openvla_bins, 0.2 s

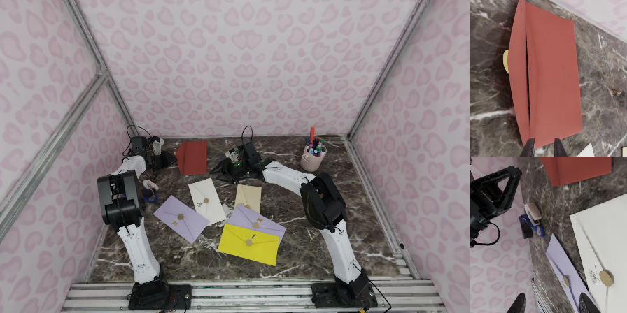R -82 77 928, -87 24 44, 48 61 63, 41. L -283 19 1030, 47 -3 88, 82 -36 -45, 17. Camera 890, 0 -63 -77

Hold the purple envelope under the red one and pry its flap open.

128 128 128 128 128 128 116 129 129 126 129 126 128 60
